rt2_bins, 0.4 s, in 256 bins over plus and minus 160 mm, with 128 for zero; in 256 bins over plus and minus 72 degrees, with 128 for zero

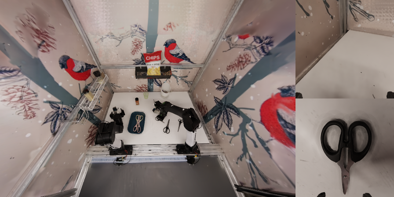R 286 -90 55, -2 -1 -100, 78 -62 -1, 36. L 354 396 117, 88 43 -20, 43 -90 -3, 86. Camera -120 59 894, 64 0 -77, -1 -100 -1

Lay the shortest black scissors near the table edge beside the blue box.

0 127 126 109 128 128 126 149 128 128 128 128 128 128 0
